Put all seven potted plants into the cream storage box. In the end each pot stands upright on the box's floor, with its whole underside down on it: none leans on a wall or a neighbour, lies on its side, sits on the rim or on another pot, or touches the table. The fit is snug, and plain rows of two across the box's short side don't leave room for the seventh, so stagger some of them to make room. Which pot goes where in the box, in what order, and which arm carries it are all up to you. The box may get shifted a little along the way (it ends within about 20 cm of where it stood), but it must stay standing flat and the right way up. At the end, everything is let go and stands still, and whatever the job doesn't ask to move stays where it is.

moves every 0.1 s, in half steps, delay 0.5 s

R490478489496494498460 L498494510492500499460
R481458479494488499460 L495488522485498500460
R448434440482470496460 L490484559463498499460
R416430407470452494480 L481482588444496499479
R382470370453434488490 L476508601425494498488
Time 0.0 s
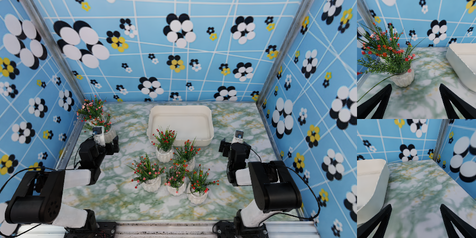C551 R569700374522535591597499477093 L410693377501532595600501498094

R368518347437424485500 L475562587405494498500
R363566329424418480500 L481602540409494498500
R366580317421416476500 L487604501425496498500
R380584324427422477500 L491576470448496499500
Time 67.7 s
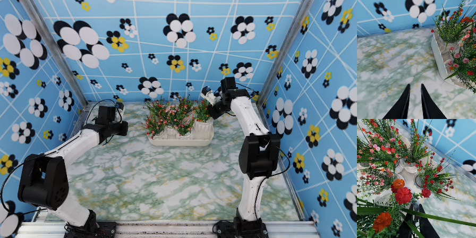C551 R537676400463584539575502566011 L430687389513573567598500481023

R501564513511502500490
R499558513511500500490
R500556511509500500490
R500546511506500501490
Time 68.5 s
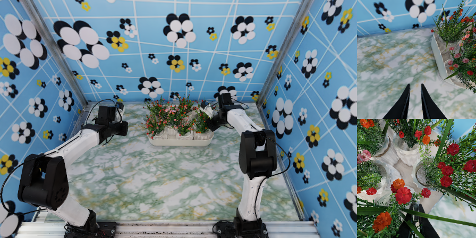C551 R537698398463585538575503566011 L430687389513573567598500481023

R502518496
R502516496
R502516496
R502514496
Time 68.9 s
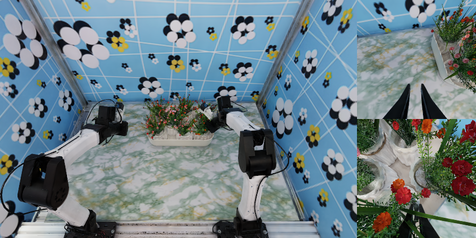C551 R537700400463584540575502566011 L430687389513573567598500481023

R501510498
R500506500
hold
hold
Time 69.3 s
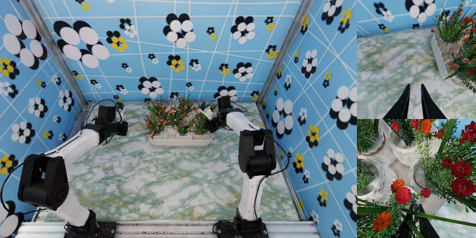C551 R537701399463584540575502566011 L430687389513573567598500481023

hold
R500500500500502500514
R500500500500502500513
R501500498500502500511
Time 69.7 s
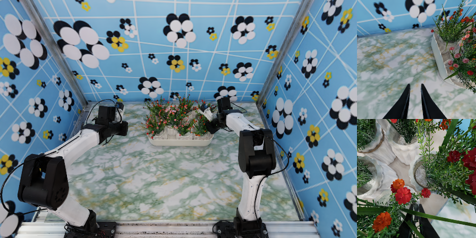C551 R537702399463584540575502566011 L430687389513573567598500481023

R502504494
R503506493
R503506493
R503480493
R502456494
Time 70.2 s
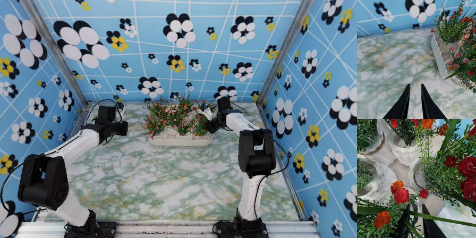C551 R537702400462583541575501566023 L430687389513573567598500481023

R511406494499508497500
R520354498505514498500
R555354489513536499500
R587376477517556501500
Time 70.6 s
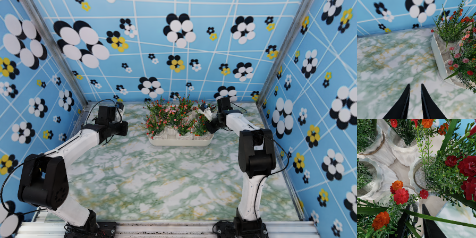C551 R537702400462583540575502566023 L430687389513573567598500481023

R619436462516576503500
R635478465517590505500
R630510476520592504500
R625514489525590502500
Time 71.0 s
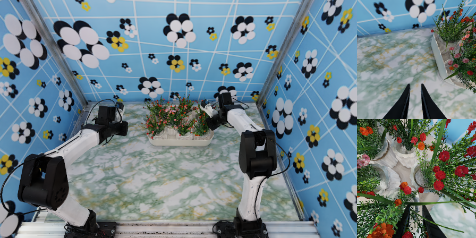C551 R538688400464583543578502562023 L430687389513573567598500481023

R595500507528570501500
R572488516527552499500
R546472524525532498500
R528466521521520496500
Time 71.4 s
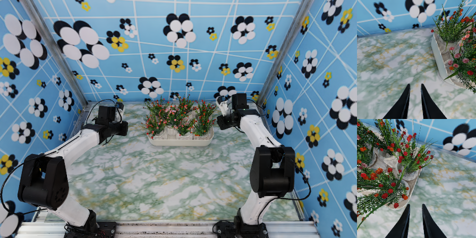C551 R556685390482581557596502528023 L430687389513573567598500481023

R519464517517512496500
R516468513513508495500
R513472510511506496500
R514474508509506495500
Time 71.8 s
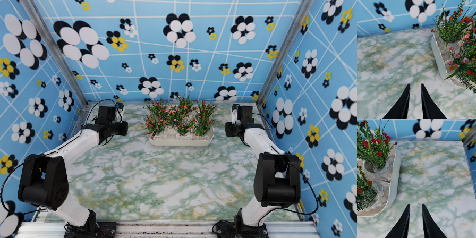C551 R566690388498577563600502500023 L430687389513573567598500481023

R512476507508506497500
R508482506506504496500
R505490504
R501496503
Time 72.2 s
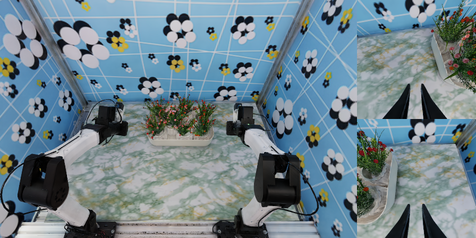C551 R567689389500575566600502497023 L430687389513573567598500481023

hold
hold
hold
hold
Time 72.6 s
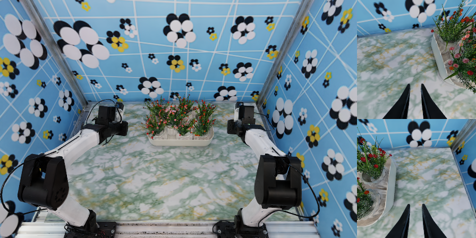C551 R569686390503573569600500495023 L430687389513573567598500481023

hold
hold
hold
hold
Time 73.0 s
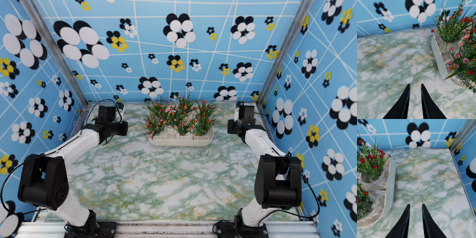C551 R569686390504573569600500494023 L430687389513573567598500481023

hold
hold
hold
hold
